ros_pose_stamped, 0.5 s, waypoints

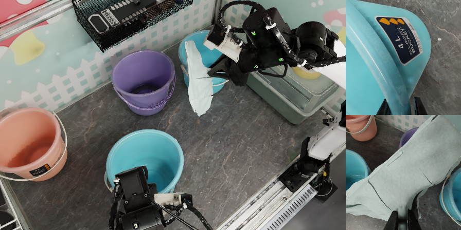R 323 -101 382, 63 42 -65, 55 -83 0, 9. L 210 216 195, 38 -24 -89, -75 48 -45, 19. Camera 7 286 962, 41 -32 -86, -62 -79 0
right_pose: {position: {x: 0.3231, y: -0.1014, z: 0.3819}, orientation: {x: -0.871, y: -0.261, z: -0.398, w: 0.121}}
right_gripper: {position: 0.0087}
left_pose: {position: {x: 0.2105, y: 0.2157, z: 0.1954}, orientation: {x: -0.467, y: 0.853, z: -0.203, w: 0.114}}
left_gripper: {position: 0.0192}

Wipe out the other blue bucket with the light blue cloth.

right_pose: {position: {x: 0.3230, y: -0.1014, z: 0.3820}, orientation: {x: -0.871, y: -0.261, z: -0.399, w: 0.120}}
right_gripper: {position: 0.0000}
left_pose: {position: {x: 0.2321, y: 0.1404, z: 0.2103}, orientation: {x: -0.406, y: 0.876, z: -0.235, w: 0.112}}
left_gripper: {position: 0.0055}
